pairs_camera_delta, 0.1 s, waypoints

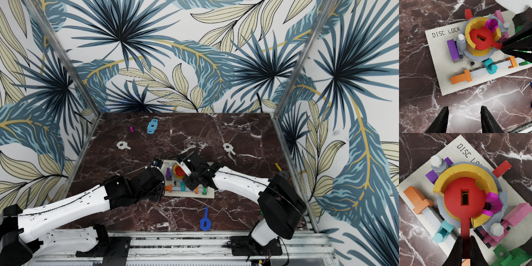R -48 206 862, -39 25 89, 69 -56 46, 11. L -167 222 776, 23 16 96, 94 22 -26, 38. Camera 890, 1 -62 -79

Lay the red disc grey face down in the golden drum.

R: position x=+0 y=+12 z=+12 rotation rx=-0.9 ry=-0.8 rz=-2.6 grip=-11 | L: position x=+0 y=-1 z=+0 rotation rx=+0.1 ry=-0.2 rz=-0.1 grip=+1
